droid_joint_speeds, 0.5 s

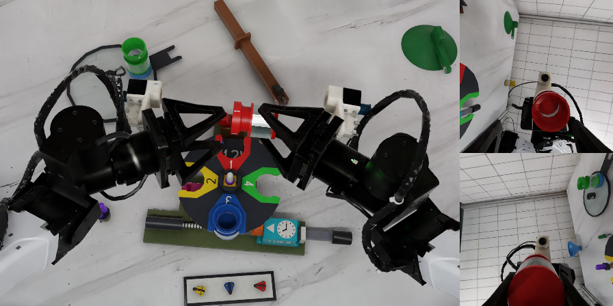R joints 31 71 32 39 -23 97, 301 -44 252, 58 81 -2, -11 5 -99, 46. L joints -28 76 38 28 38 -91, 294 27 242, 38 -92 -13, 15 -8 99, 72. Camera -10 16 853, 41 -1 -91, -1 -100 1

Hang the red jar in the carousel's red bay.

[0.00, 0.00, 0.00, 0.00, 0.00, 0.00, 1.00, -0.06, 0.10, 0.06, 0.05, -0.06, -0.01, 0.22]
